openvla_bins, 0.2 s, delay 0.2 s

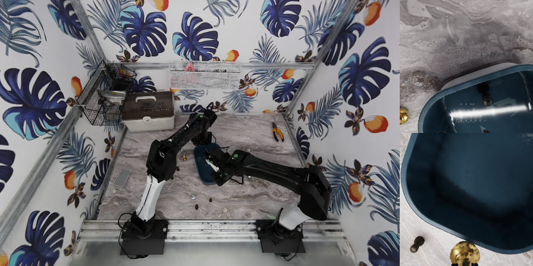R 93 219 809, -15 47 87, 79 -47 39, 10. L 13 59 937, 4 45 89, 99 7 -7, 30. Camera 887, 0 -62 -78

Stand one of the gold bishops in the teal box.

123 98 154 128 142 145 17 99 132 142 128 134 135 81
